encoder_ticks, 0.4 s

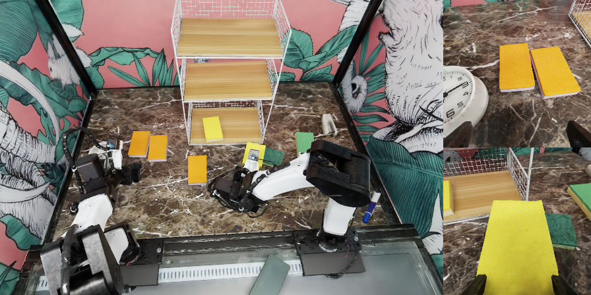R joints 69 102 46 -25 65 79, 243 -94 76, 86 -27 -43, -29 -96 1, 54. L joints 21 54 12 6 22 18, 278 336 93, 83 -10 -54, -14 -99 -2, 90. Camera -190 38 838, 57 -4 -82, -6 -100 0
2831,3203,2570,1769,2787,2945,54,2291,2658,2186,2116,2304,2248,90

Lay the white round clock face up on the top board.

2840,3257,2654,1855,2778,2828,13,2512,2765,2167,2231,2532,2373,90
